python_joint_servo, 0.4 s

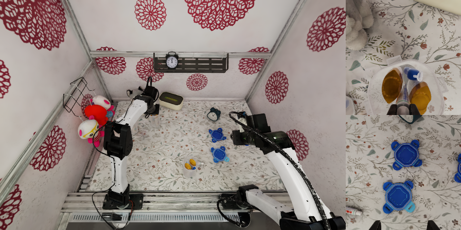R joints 8 59 68 -67 2 4, 247 -268 260, 57 5 -82, 9 -100 0, 40. L joints -16 120 106 -49 -6 -9, 499 182 157, 48 -1 -88, -8 -100 -3, 12. Camera -130 53 879, 64 0 -77, 0 -100 0
right.servo_j([0.140, 1.035, 1.192, -1.169, 0.032, 0.073])
right.gripper.move(0.040)
left.servo_j([-0.284, 2.089, 1.855, -0.863, -0.110, -0.166])
left.gripper.move(0.012)

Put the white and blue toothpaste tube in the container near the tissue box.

right.gripper.move(0.042)
left.servo_j([-0.283, 2.118, 1.843, -0.849, -0.107, -0.156])
left.gripper.move(0.006)
